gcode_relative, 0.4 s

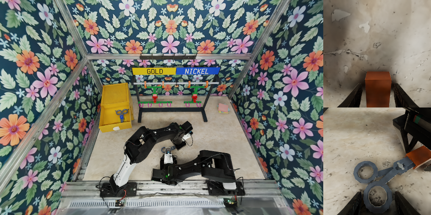R 182 21 18, 85 1 -53, 2 -100 1, 49. L 260 -54 14, 7 -14 -99, -87 -50 0, 44. Camera -117 68 886, 63 -1 -77, -1 -100 0

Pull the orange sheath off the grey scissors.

T1 G91 G1 X0.8 Y0.5 Z1.2 A0.1 B-0.5 C-0.1 S48.7
T2 G91 G1 X0.0 Y0.0 Z0.0 A0.0 B0.0 C0.0 S42.7
